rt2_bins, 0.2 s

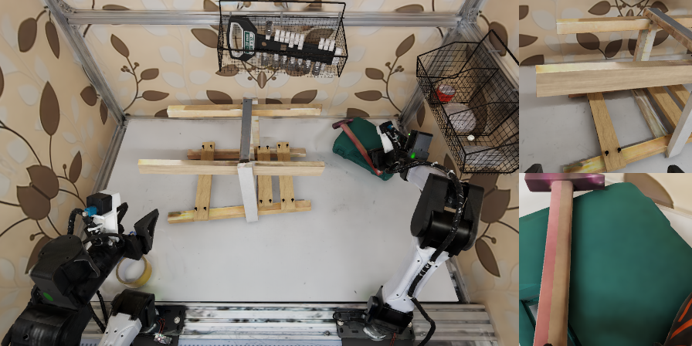R 523 -395 86, 78 19 -60, 32 -94 12, 53. L 170 260 315, 93 -25 -28, -24 -97 7, 68. Camera -98 -1 873, 55 1 -83, 2 -100 0

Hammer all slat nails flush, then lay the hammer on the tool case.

0 128 127 128 127 128 128 111 128 128 128 128 128 128 68
